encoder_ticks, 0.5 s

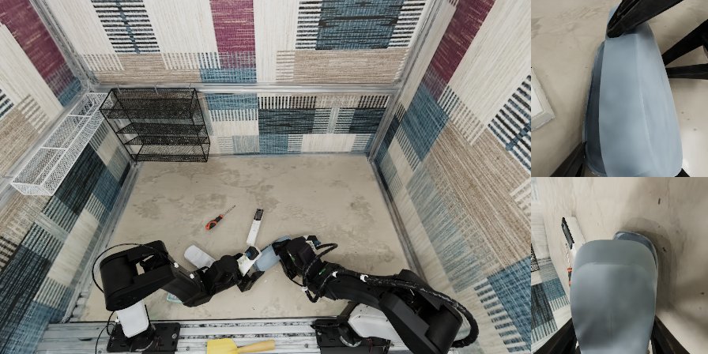R joints 43 70 16 15 4 92, 236 -106 51, 61 46 -65, -51 -39 -76, 61. L joints -60 105 24 48 -6 -4, 204 -24 13, 49 -68 -55, -81 -59 2, 59. Camera -114 -61 890, 64 0 -77, -2 -100 -1
2534,2845,2231,2214,2092,3099,61,1361,3242,2319,2598,1985,2004,59

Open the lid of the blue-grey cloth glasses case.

2533,2845,2234,2220,2091,3104,50,1362,3245,2320,2600,1975,2009,84
